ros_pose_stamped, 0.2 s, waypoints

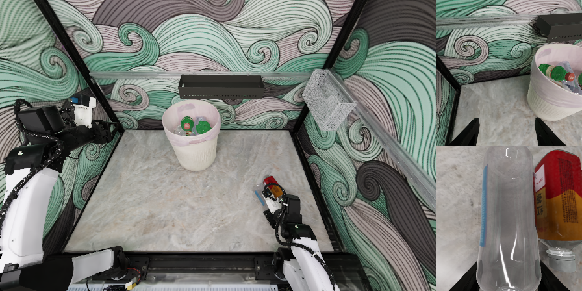R 218 -307 35, 61 3 -79, 41 -87 28, 57. L 383 323 395, 90 -19 -40, -20 -98 1, 64. Camera -59 -63 801, 65 0 -76, 0 -100 0
right_pose: {position: {x: 0.2182, y: -0.3074, z: 0.0352}, orientation: {x: 0.913, y: 0.248, z: 0.315, w: 0.070}}
right_gripper: {position: 0.0571}
left_pose: {position: {x: 0.3828, y: 0.3232, z: 0.3955}, orientation: {x: 0.832, y: -0.082, z: 0.546, w: 0.058}}
left_gripper: {position: 0.0644}

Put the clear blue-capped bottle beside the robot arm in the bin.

right_pose: {position: {x: 0.2108, y: -0.3074, z: 0.0742}, orientation: {x: 0.913, y: 0.249, z: 0.317, w: 0.068}}
right_gripper: {position: 0.0474}
left_pose: {position: {x: 0.3825, y: 0.3237, z: 0.3958}, orientation: {x: 0.831, y: -0.083, z: 0.547, w: 0.058}}
left_gripper: {position: 0.0651}
